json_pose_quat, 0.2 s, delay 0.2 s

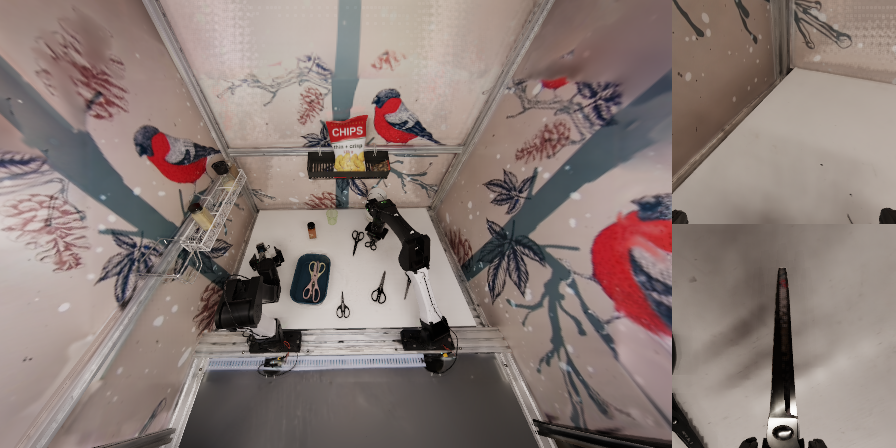R 448 -145 73, -1 0 -100, -56 -83 1, 21. L 354 396 117, 88 43 -20, 43 -90 -3, 86. Camera -120 59 894, 64 0 -77, -1 -100 -1
{"right": {"position": [0.448, -0.145, 0.073], "rotation": [0.002, 0.957, -0.292, -0.006], "gripper": 0.021}, "left": {"position": [0.354, 0.396, 0.117], "rotation": [0.152, -0.758, -0.161, -0.614], "gripper": 0.086}}

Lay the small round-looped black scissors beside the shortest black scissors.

{"right": {"position": [0.423, -0.138, 0.069], "rotation": [0.005, 0.964, -0.266, -0.012], "gripper": 0.000}}
